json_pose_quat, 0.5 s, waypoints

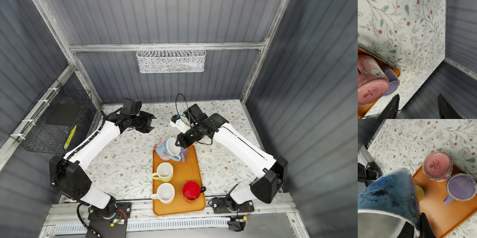R 227 -43 247, 9 59 -80, 67 -63 -39, 6. L 372 85 230, 47 -52 -72, 69 -30 66, 48. Camera -142 -37 874, 64 -2 -77, -4 -100 -1
{"right": {"position": [0.227, -0.043, 0.247], "rotation": [0.276, -0.890, -0.328, -0.155], "gripper": 0.006}, "left": {"position": [0.372, 0.085, 0.230], "rotation": [0.369, 0.802, 0.463, 0.077], "gripper": 0.048}}

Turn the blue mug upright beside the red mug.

{"right": {"position": [0.223, -0.043, 0.252], "rotation": [0.286, -0.885, -0.334, -0.154], "gripper": 0.000}, "left": {"position": [0.367, 0.092, 0.209], "rotation": [0.337, 0.808, 0.480, 0.056], "gripper": 0.047}}
